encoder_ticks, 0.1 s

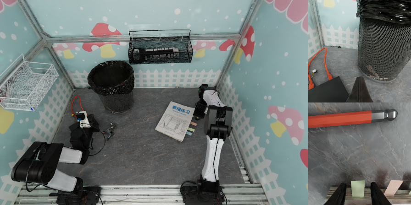R joints -7 132 110 -67 -1 106, 446 -360 34, 0 1 -100, -91 40 0, 37. L joints -6 89 13 72 -6 -6, 374 291 144, 100 2 -7, 3 -99 10, 0. Camera -115 -62 882, 63 -1 -78, -1 -100 0
1970,3555,3295,1289,2036,3252,37,1984,3055,2195,2867,1979,1981,0

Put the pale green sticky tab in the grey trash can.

1970,3568,3294,1295,2034,3254,36,1984,3055,2195,2867,1979,1981,0
